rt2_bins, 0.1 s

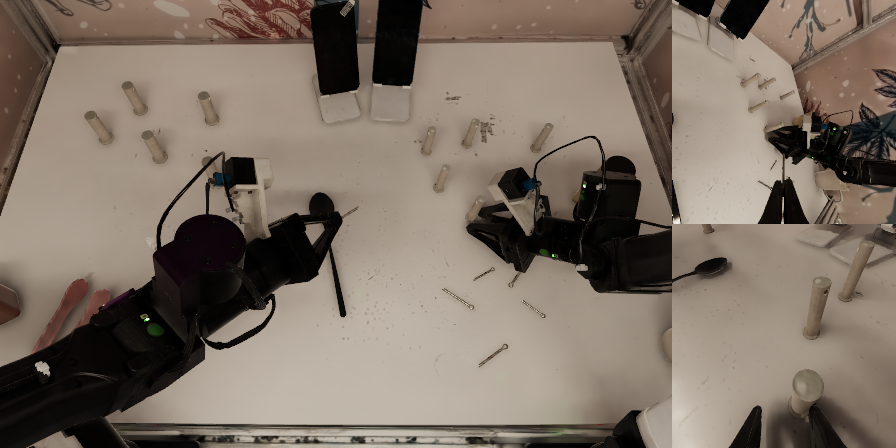R 349 -190 22, 48 71 -52, 81 -58 -5, 34. L 265 40 189, 66 -69 -29, -21 -54 81, 2. Camera 9 30 700, 44 1 -90, 1 -100 -1

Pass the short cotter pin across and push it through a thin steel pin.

0 128 128 128 128 128 128 158 128 128 128 128 128 128 255
